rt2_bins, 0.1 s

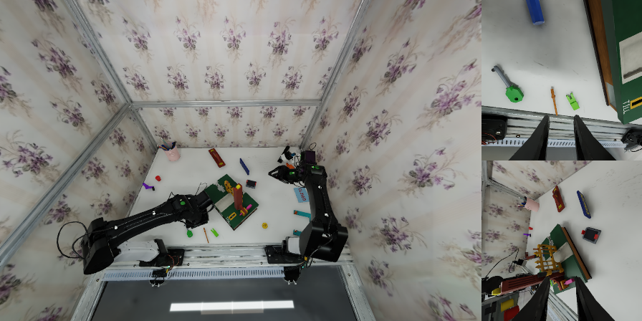R 315 -242 245, 43 68 -59, 12 -69 -71, 30. L 138 116 95, 9 -13 -99, 30 -94 15, 30. Camera -128 -71 883, 65 -1 -76, -2 -100 0

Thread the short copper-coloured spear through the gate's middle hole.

0 128 128 128 128 128 128 163 125 127 126 133 131 131 163
